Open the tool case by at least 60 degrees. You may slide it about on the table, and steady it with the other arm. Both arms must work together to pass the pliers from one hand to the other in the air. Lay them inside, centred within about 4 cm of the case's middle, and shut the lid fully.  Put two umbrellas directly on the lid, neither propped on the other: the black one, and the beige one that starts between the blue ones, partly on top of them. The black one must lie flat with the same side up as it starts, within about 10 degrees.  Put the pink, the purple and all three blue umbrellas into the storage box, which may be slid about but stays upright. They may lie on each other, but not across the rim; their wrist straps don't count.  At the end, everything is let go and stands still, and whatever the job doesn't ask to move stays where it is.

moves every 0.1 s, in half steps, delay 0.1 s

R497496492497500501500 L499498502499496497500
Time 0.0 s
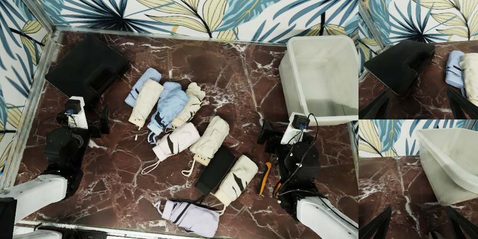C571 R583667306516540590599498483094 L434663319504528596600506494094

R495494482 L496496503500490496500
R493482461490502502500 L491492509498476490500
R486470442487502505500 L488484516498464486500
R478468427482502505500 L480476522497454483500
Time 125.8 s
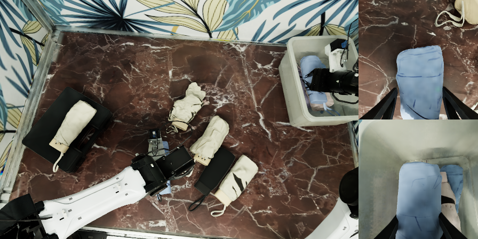C571 R610663342485583553599515504049 L489681277496595531599501511076

R488542507497498510500 L492430485
R489540504496498509500 L495410487
R490540502494498508517 L502402483500504500500
R491542500494498508517 L501410476498510504500
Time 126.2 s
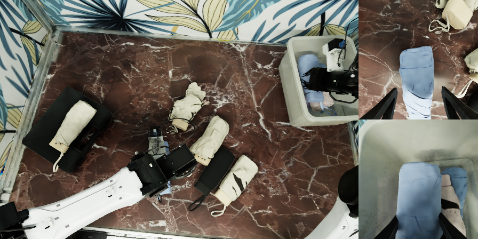C571 R609664344484582555599516505051 L490672277497595532600500509076

R491542500494498508511 L494440475496510507500
R499532488489500504500 L505460471496520507518
R509522478487500498500 L516474472498532508518
R527490464490502488500 L531478473499540506510
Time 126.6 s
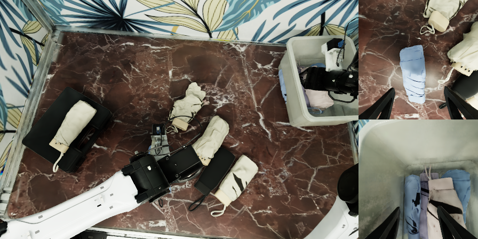C571 R608666345482581556598518506064 L493662275499595532600500503088

R543460454493502479500 L538482476500542504500
R552444450494502472500 L536488482499538502500
R554416440496502471500 L534496481498538504500
R551398433499502470500 L537500483498538504500
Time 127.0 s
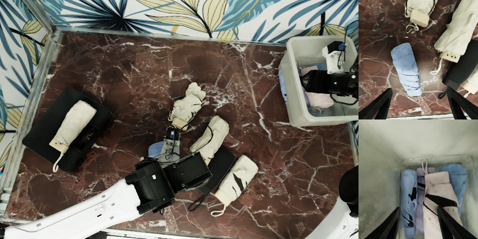C571 R610666343485583553599515506064 L498659272504594533599501486093

R543394430500500473500 L544500484498540504500
R527400426497500479500 L548500484499540502500
R515410420495500484500 L551500483500542500500
R508424421492500489500 L548500484498540499500
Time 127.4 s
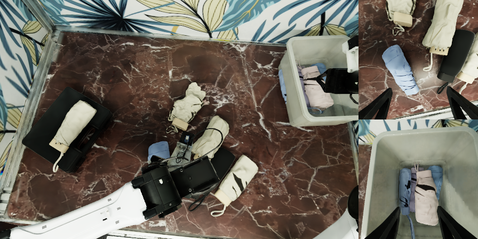C571 R616650336494582556600504506064 L504658269509594532594503466093

R504436428491502491500 L554500482498544499500
R505446436490502493500 L562500482500548500500
R505464449492502494500 L566516479500544500500
R508472461495502493500 L564528478499536497500
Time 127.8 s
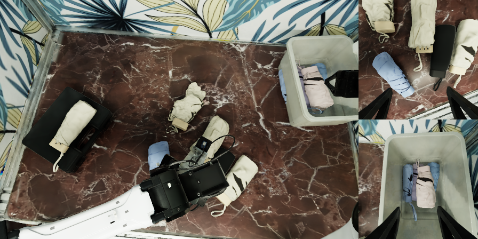C571 R615643329494583555600503506064 L512657266515594530585503448093

R510472471497502492500 L546530484498526499500
R511474474497502492500 L537530489499516497500
R511474474497502492500 L533528492499508497500
R512474475497502492500 L533530492499506497500
